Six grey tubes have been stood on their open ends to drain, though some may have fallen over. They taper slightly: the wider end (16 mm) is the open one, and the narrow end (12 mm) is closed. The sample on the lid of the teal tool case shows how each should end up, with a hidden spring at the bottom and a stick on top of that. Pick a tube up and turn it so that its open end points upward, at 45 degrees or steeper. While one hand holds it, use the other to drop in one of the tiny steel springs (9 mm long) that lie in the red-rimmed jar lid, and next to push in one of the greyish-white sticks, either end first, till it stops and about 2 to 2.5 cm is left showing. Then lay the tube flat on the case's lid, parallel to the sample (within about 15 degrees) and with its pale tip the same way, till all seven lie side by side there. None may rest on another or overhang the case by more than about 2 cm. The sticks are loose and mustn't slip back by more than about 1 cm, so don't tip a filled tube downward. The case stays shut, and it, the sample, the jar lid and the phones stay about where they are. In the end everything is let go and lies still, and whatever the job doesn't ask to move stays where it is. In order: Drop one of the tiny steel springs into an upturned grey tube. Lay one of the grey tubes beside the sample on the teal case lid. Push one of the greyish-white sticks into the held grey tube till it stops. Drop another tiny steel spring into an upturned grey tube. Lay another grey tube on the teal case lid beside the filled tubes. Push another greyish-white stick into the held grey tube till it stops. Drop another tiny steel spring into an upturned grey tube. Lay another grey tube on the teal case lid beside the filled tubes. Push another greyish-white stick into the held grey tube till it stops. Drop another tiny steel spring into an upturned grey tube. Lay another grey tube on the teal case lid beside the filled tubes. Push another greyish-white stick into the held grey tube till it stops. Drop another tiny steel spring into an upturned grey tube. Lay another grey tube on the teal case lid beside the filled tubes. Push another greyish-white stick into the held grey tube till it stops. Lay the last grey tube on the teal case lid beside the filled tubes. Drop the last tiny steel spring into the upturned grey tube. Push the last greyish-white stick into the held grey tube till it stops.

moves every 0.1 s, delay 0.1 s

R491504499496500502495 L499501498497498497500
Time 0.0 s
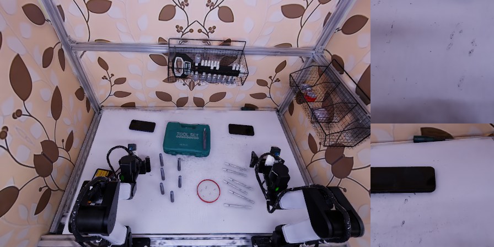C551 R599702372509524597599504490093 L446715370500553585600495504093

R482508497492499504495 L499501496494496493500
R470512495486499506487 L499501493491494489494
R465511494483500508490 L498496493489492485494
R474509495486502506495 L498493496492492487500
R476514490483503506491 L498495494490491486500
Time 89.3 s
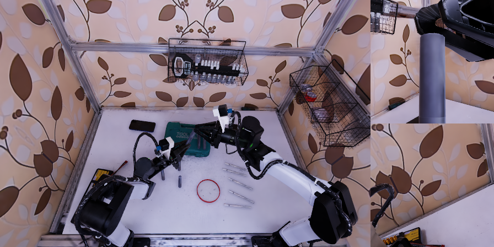C551 R512643363404500528527534590015 L506661359581472552554499416013

hold
hold
R507497499
R514496497
R520503493499500495500
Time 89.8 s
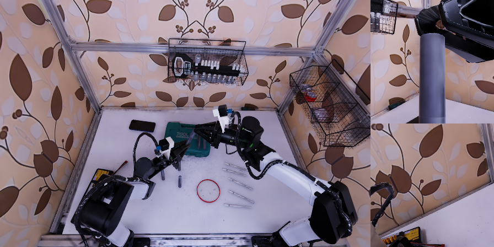C551 R512644363404501529527534590014 L506661359581472552554499416013

R525507489498500491500
R523518485498499484500
R520530482497498479500
R518542482495497475500
R519546483494498473500
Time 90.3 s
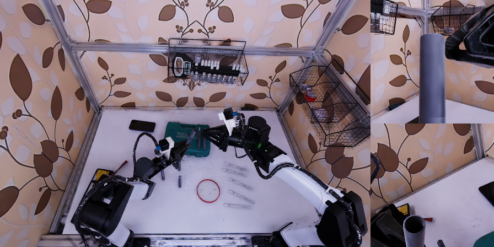C551 R520649362406513531534533588014 L506661359581472552554499416013

R521542484494498473505
R522535485496498473505
R524530486497498474505
R525531486497498473500
R527533487496497473500
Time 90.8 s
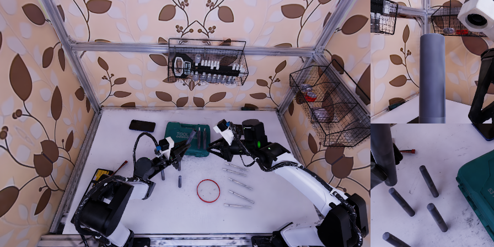C551 R528668356417549526543528586019 L506661359581472552554499416013

R529534488495497472500
R530534489494497472500
R531534489493497472500
R532532488493496472500
R533530489493496472500
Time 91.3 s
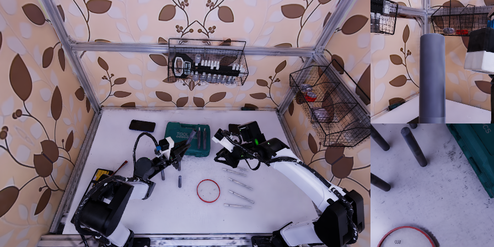C551 R538682352437575520549519585020 L506661359581472552554499416013

R534528489493495473505
R535527489493495473505
R536525489492495473500
R535522490492495473500
R526514492494496480500
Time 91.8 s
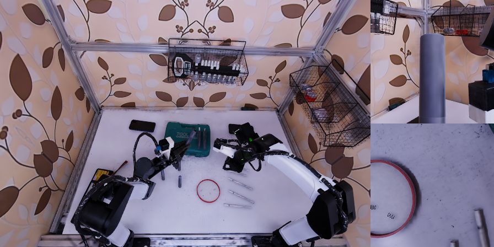C551 R550694349464593510550509586024 L506661359581472552554499416013

R524511492495496482500
R523508493495497484500
R521508494495497485500
R517506495495497487500
R515504495495497489500
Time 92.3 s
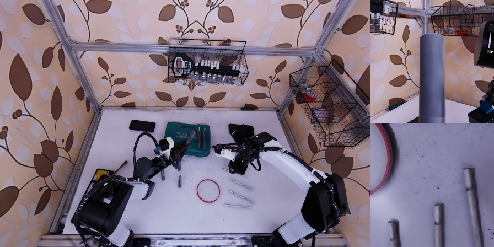C551 R558699349483598506549504587024 L506661359581472552554499416013

R513501495496497491500
R511501495496497492500
R511501494496498492500
R511501495496498492500
R510501495495498492500
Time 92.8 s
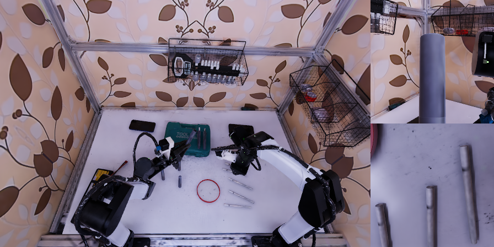C551 R562702348494600503548500588024 L506661359581472552554499416013

R508499495496498494500
R505498495496498496500
R503496495497498498500
R502496495497498498500
R502496495497499498500
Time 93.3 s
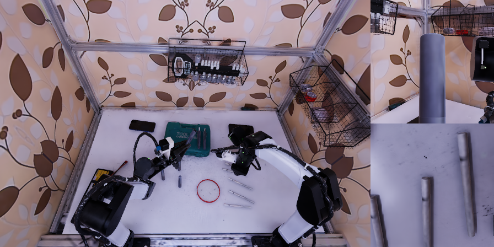C551 R564703348499600501547499588024 L506661359581472552554499416013

R502496495497499499500
R501497496
R500498496
R500499498
hold
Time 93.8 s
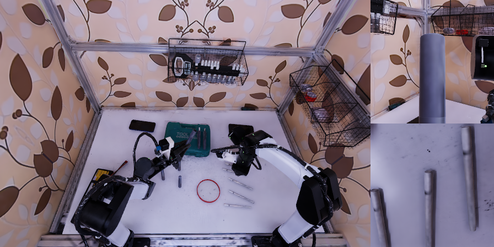C551 R565702347500600499546501589024 L506661359581472552554499416013

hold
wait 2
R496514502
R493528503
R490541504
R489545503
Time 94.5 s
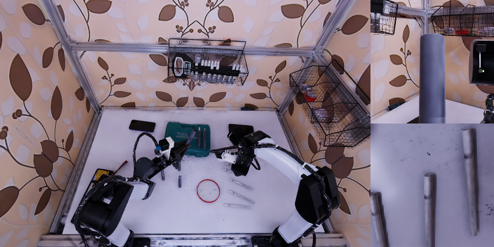C551 R564704347501600499546501589024 L506661359581472552554499416013

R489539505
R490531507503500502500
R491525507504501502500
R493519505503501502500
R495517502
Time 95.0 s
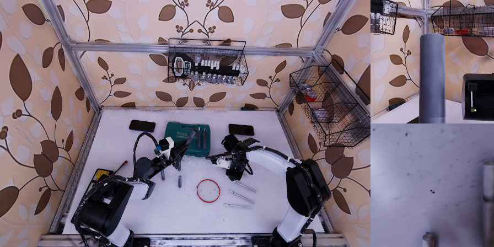C551 R562718348501600498544502590024 L506661359581472552554499416013

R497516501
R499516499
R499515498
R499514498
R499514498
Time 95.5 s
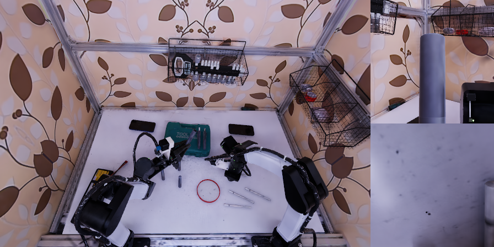C551 R561722349500600499544501590024 L506661359581472552554499416013

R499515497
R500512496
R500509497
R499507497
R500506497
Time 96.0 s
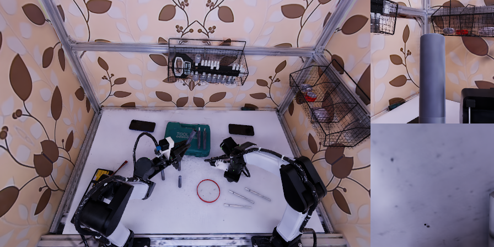C551 R561724349500600499544500590024 L506661359581472552554499416013

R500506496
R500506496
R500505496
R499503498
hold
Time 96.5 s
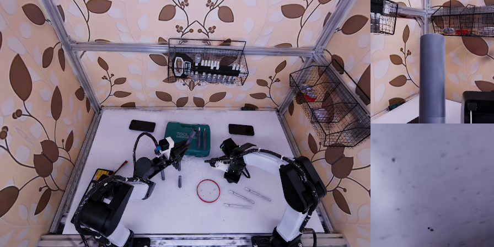C551 R561726349500600499545501589024 L506661359581472552554499416013

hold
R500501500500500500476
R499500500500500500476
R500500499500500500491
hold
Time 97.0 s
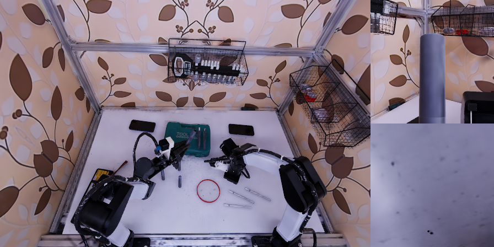C551 R561726349500600499545501589000 L506661359581472552554499416013

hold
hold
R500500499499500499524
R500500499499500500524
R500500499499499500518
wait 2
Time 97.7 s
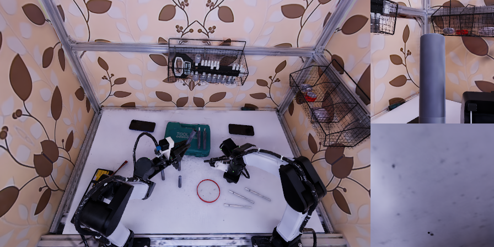C551 R560726349500600500545500589024 L506661359581472552554499416013

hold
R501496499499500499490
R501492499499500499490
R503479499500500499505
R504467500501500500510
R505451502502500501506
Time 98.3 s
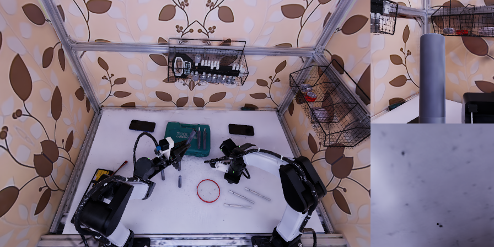C551 R561725347501600497545502589019 L506661359581472552554499416013

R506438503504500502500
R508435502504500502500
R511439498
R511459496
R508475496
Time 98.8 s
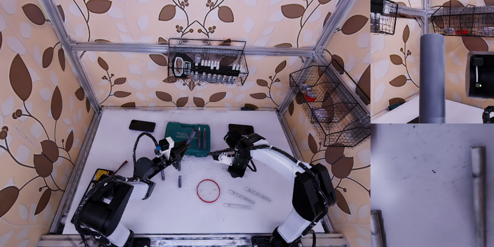C551 R562707347500600498545502589024 L506661359581472552554499416013

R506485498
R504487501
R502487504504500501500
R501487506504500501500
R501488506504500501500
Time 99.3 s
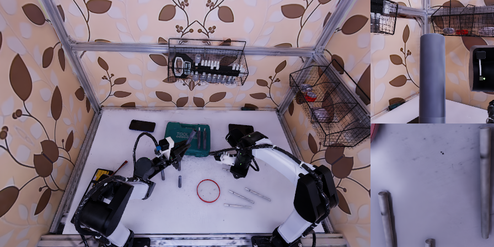C551 R564705345501600495545504589024 L506661359581472552554499416013

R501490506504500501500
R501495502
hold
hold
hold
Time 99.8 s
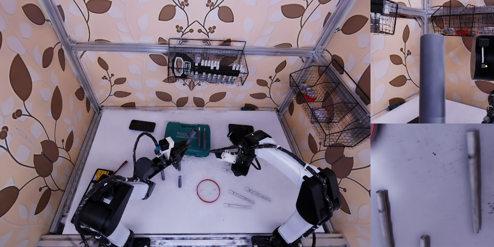C551 R564702347500600499545501589024 L506661359581472552554499416013

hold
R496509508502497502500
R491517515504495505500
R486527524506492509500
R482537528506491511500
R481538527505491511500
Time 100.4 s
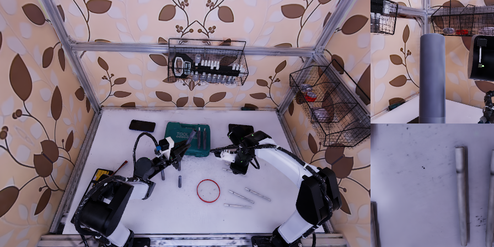C551 R562704351496600504541498591024 L506661359581472552554499416013

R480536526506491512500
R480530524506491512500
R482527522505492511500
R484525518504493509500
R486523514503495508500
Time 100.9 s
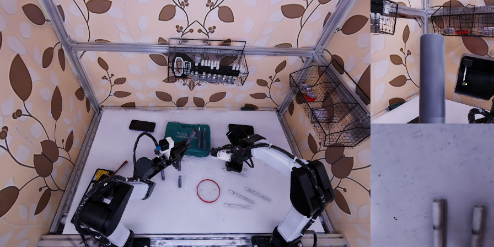C551 R557714359485598509532496595024 L506661359581472552554499416013

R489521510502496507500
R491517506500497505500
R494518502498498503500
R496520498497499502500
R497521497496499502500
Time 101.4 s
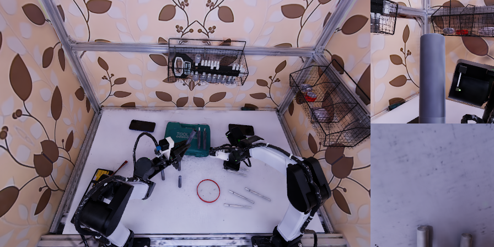C551 R555716362480597512529494596024 L506661359581472552554499416013

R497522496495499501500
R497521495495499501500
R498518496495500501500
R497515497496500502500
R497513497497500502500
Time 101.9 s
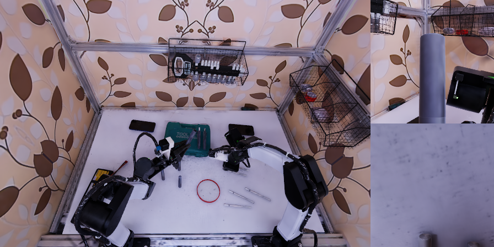C551 R555720362481598510528496596024 L506661359581472552554499416013

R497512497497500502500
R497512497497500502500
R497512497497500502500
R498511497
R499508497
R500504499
